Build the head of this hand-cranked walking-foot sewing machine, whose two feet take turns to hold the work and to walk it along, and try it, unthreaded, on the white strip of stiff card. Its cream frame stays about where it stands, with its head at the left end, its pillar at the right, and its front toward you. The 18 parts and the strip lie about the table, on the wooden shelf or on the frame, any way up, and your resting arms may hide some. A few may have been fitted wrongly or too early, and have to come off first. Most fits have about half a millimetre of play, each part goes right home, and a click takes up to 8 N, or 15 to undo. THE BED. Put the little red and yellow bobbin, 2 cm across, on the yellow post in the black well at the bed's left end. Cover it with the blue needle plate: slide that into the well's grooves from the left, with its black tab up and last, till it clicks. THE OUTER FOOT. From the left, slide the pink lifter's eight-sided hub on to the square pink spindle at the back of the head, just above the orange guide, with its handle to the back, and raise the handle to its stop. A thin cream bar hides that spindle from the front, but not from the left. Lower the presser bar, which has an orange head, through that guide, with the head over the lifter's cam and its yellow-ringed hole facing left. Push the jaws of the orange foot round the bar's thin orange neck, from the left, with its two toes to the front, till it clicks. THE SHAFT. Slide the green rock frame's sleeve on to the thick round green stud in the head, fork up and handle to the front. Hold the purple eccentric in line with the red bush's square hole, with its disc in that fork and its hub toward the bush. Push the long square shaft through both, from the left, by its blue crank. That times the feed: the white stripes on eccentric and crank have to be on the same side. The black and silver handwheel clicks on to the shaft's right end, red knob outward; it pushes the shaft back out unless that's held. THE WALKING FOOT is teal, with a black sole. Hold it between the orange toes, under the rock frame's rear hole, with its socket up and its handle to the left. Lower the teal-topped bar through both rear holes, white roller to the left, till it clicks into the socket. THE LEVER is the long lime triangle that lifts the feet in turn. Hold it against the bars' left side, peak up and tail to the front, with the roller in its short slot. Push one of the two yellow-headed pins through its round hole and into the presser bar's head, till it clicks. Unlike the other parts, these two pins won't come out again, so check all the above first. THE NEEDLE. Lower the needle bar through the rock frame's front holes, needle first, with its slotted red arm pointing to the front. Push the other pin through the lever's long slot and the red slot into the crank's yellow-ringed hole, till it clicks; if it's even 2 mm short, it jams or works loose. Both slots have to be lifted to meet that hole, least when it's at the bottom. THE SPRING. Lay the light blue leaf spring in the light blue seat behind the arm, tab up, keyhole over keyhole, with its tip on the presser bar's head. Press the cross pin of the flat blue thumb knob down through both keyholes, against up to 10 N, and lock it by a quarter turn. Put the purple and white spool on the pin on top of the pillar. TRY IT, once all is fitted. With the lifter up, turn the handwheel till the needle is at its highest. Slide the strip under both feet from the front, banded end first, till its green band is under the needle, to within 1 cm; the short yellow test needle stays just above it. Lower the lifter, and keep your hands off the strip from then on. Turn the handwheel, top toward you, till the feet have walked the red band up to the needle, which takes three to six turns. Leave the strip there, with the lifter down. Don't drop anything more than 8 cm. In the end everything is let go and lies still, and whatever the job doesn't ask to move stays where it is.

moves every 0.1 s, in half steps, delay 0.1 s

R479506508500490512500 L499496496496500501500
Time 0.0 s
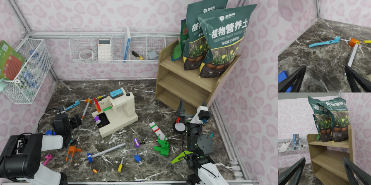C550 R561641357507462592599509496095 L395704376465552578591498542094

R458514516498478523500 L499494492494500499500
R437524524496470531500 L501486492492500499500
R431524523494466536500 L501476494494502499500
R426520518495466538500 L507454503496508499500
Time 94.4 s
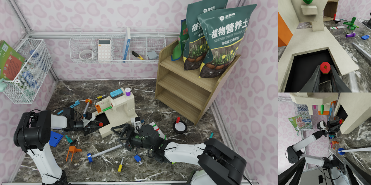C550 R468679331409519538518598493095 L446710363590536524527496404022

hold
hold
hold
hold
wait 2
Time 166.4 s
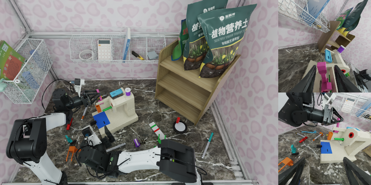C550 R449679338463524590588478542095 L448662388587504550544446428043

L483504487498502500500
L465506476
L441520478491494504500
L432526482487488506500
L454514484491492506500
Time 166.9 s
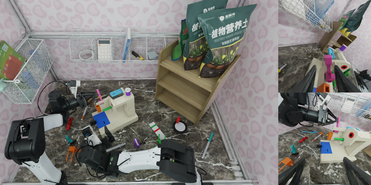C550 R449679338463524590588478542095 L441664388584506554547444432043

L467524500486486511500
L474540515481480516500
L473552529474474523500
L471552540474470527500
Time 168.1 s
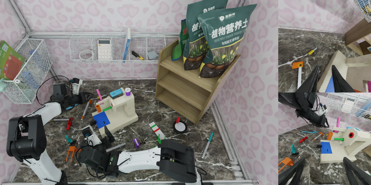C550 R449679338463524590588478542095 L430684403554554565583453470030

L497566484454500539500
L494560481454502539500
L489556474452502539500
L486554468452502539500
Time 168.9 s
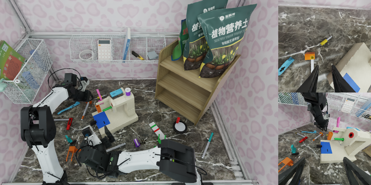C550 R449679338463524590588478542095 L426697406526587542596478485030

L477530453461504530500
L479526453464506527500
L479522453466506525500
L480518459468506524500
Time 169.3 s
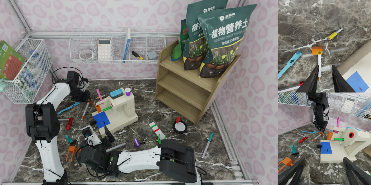C550 R449679338463524590588478542095 L421701404512595529599491487030

L489514461473506519500
L494512467477506517500
L498508476480506514500
L497506486482506513500
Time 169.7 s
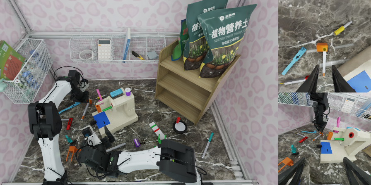C550 R449679338463524590588478542095 L418702403504597522599499487030

L498506488484506511500
L501508482483506509500
L506508477483506507500
L507508474485506505500
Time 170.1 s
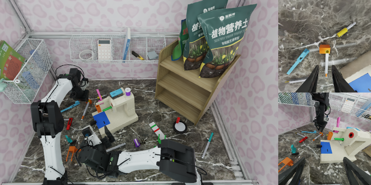C550 R449679338463524590588478542095 L416702405500598520599503486030

L509506474486504503500
L509506474488504502500
L512506475488504502500
L511506480490504502500
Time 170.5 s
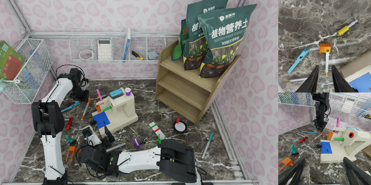C550 R449679338463524590588478542095 L416703404499598518599503486030

L508504486492502501500
L501502494
hold
hold
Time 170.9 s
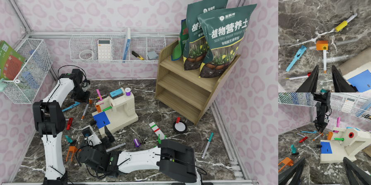C550 R449679338463524590588478542095 L418703402499599514599504484030

hold
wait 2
L500514510506500499500
L501528518508498499500
L501530518508500499500
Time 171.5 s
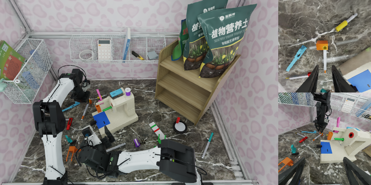C550 R449679338463524590588478542095 L417704402499599514599504484030

L500536512
L502538510
L503538506
L503532506500498500500
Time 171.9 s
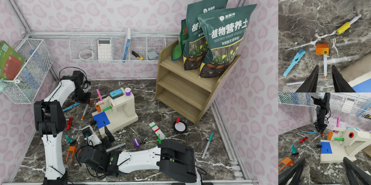C550 R449679338463524590588478542095 L418707404499599516599504484030

L502528502
L500528500
L501528496498500498500
L501530496
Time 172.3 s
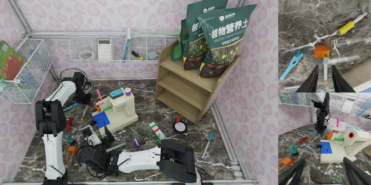C550 R449679338463524590588478542095 L418711404498599516599504484030

L501528496
L501524496
L501518496
L502514498
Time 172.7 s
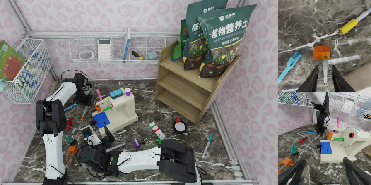C550 R449679338463524590588478542095 L418713404498599515599504484030

L501512496
L501512496
L501510496
L500504500
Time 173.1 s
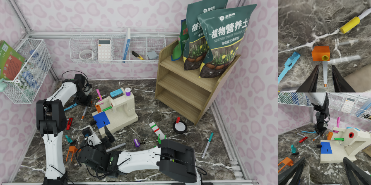C550 R449679338463524590588478542095 L418714403498599514599504484030

hold
hold
hold
hold
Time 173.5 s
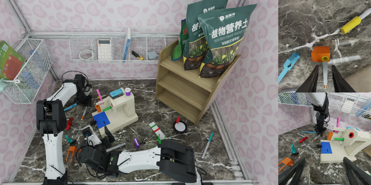C550 R449679338463524590588478542095 L418714404498599515599504484030

hold
L502498500498498500470
L502500500498498500470
L500498500498500500489
L498500498498500500491
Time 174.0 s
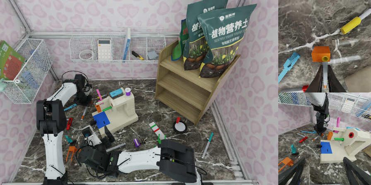C550 R449679338463524590588478542095 L418714404498599515599504484010

L500500498498500500491
L500498498498500500491
hold
hold
hold
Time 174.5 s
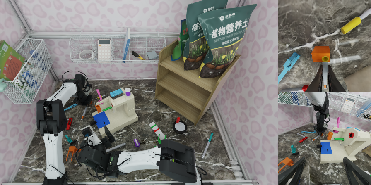C550 R449679338463524590588478542095 L418714404498599514599504484010

hold
R508484497499500494500 L502482498
R517468491498500490500 L505466493498500498491
R520442486499500492500 L516436507508504490491
R523416483 L525412526521506484491
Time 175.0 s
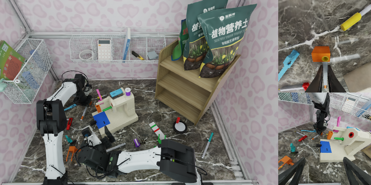C550 R450679338464526589587474543095 L418713402499599512599503484010

R520396486501500506500 L535406534534510475491
R518394489502502512500 L541398537546512471491
R515428493501502508500 L544386541555516468491
R516460497 L546386540559518467491
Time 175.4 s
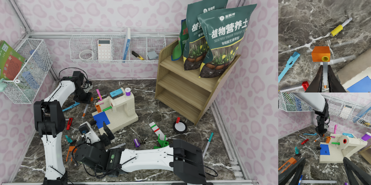C550 R450667336462525589587476544095 L421707404506598518598497482010

R514482499 L542388541561522466491
R514486501 L539390537561522468491
R513484502 L535386534564522470491
R513482502 L532378533566524470491
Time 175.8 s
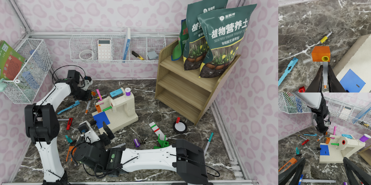C550 R450664335461525589586477544095 L427697405522591535596488474010

R511482502 L531370527570524471491
R508482501 L529366523572524471491
R506488501 L527364513572524471491
R502494502 L526358509572524471491
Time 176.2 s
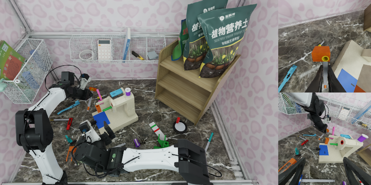C550 R452663335462525589587477543095 L430687405536579551591482463010

L526356499574526470491
L527352491574526470491
L528352477572526471491
L528350466571528469491
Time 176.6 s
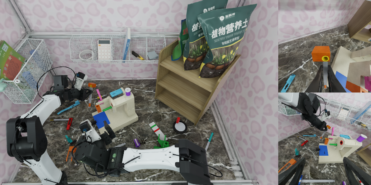C550 R452662335463524589588477543095 L433674402551557564585480451010

L530352454570530469491
L530356444568532469491
L530362433564536472491
L533368423560538475491
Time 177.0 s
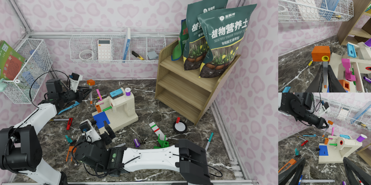C550 R452662335463524589588477543095 L436662395564535568576480438010

L530380421558538481491
L528392418554538484491
L523408425549532489491
L518422432544528494491
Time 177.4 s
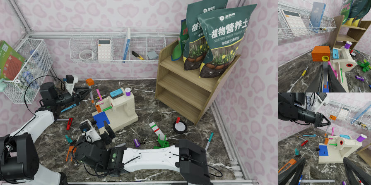C550 R452662335463524589588477543095 L439652385577516562564483425010

L517434440540524497491
L514440445538520499491
L518460456533516500491
L518472466529510501491
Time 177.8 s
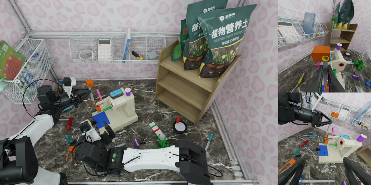C550 R452662335463524589588477543095 L441648379583507556556489418010

L518478474527508501491
L516482479522506500491
L517484481518506501491
L516490485514506501491
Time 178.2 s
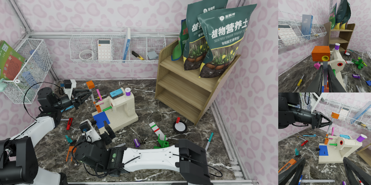C550 R452662335463524589588477543095 L442649378584504555555493417010

L514494487513504502491
L514500487512504500491
L514500487510504500491
L510494488512502500491
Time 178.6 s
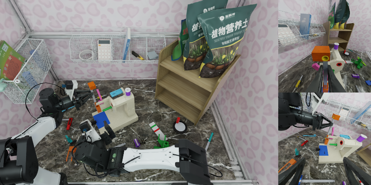C550 R452662335463524589588477543095 L444650377584505554554492416010

L506486491514502501491
L504482489514502501491
L504482491514502501491
L504482491514502501491
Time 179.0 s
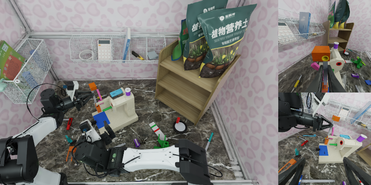C550 R452662335463524589588477543095 L444651377585505553553492416010

L504484491513502502491
L504486491510500500491
L502486491508500501491
L501486494506500501491
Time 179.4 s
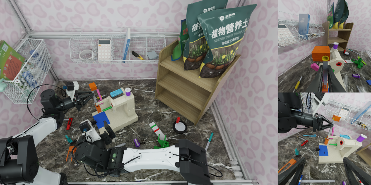C550 R452662335463524589588477543095 L445651376585503553553495415010

L499486496
L500490498
L500496500
hold
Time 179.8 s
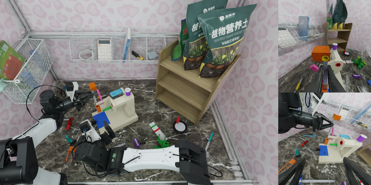C550 R452662335463524589588478543095 L445650376585502553553497415010

hold
L498504502500500498491
L496510503
L494516503502500498491
L494522503
L496524503
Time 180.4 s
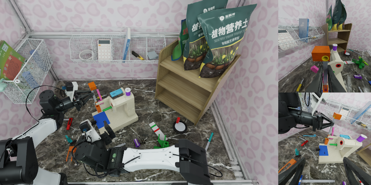C550 R452662335463524589588478543095 L445648375585501553553499415010

L499522504493502497491
L499522504493502497491
L499522504493502497491
L498524502491502498491
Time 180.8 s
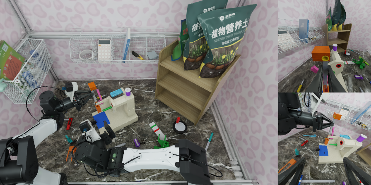C550 R452662335463524589588478543095 L445649375585499553553500415010

L498520502492502499491
L498512500
L498506500
L496504501
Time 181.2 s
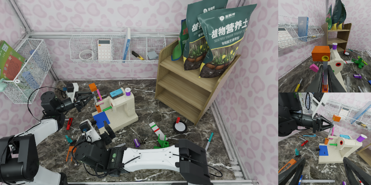C550 R452662335463524589588478543095 L445651376585500552552498415010

L496504503
L496504503
L496502503
hold
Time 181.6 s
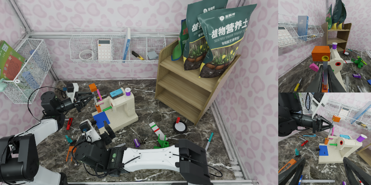C550 R452662335463524589588478543095 L445652376586501552552496415010

hold
hold
L500496500
L500496500
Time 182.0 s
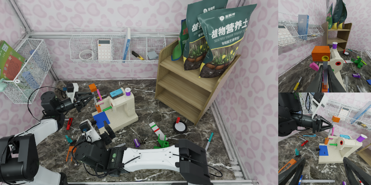C550 R452662335463524589588478543095 L445652376585501552552495415010

L500496500
L500496500
L500496500
L500496500
L500496500
L500496500
L500496502
L500496502
L500494502
L500492502
L500494502
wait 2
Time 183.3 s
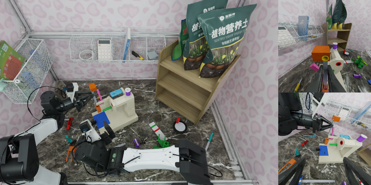C550 R452662335462524589588478543095 L444651376585501552552497415010

hold
L500502500
L500504500502500500491
L500508500
L500512500
L502516500
L502518498
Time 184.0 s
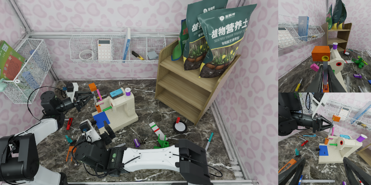C550 R452662335462524589588478543095 L444651376585500552552498415010

L501520496
L501524494
L501530494
L501532494
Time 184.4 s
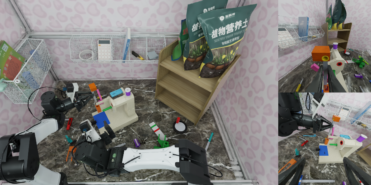C550 R452662335462524589588478543095 L444651376585500552552499415010

L501528494
L501526496494500499491
L501526496491500498491
L501526496491500498491
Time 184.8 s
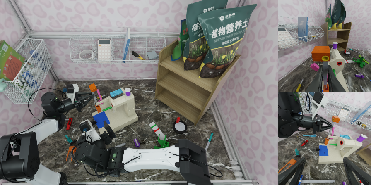C550 R452662335462524589588478543095 L445652376586499552552500414010

L501526496491498498491
L501526496491498498491
L502526498489498498491
L502524498487500498491
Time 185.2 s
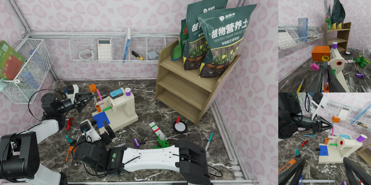C550 R452662335462524589588478543095 L445652375586498552552503414010

L502524500486500499491
L502524500486500499491
L502524500486500499491
L502518500486500499491
L500512500486500499491
L500506502486500499491
L500500502486500499491
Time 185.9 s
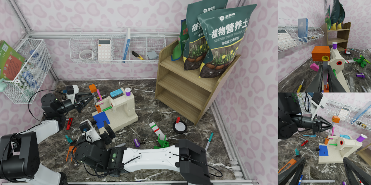C550 R452662335462524589588478543095 L445652375586498552552503415010

L500490502487500498491
L500482502491500498491
L502484502494500499491
L502486500
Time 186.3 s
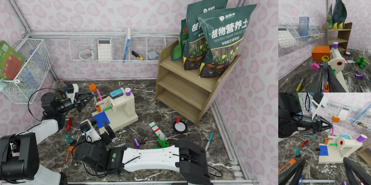C550 R452662335462524589588478543095 L444652376585499553553499415010

L502486500
L504486497
L504486497
L504486497
